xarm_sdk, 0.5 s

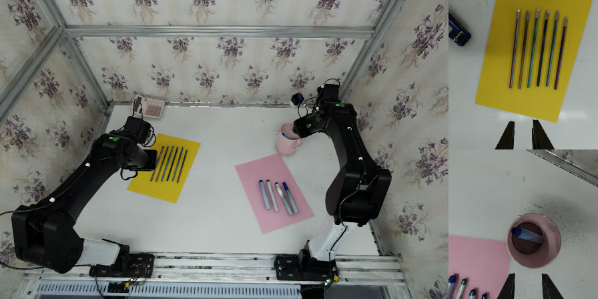R 450 -302 185, 49 18 -85, 45 -89 7, 25. L 304 237 154, 36 0 -93, 0 -100 0, 15. Camera -118 -30 868, 57 0 -82, 1 -100 1
right.set_servo_cartesian([450.4, -302.4, 185.0, 175.4, -31.0, 29.0])
right.set_gripper_position(241)
left.set_servo_cartesian([304.2, 237.5, 153.9, -180.0, -20.8, -0.3])
left.set_gripper_position(146)

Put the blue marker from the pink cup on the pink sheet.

right.set_servo_cartesian([474.1, -297.7, 153.8, 168.0, -21.3, 74.0])
right.set_gripper_position(236)
left.set_gripper_position(152)
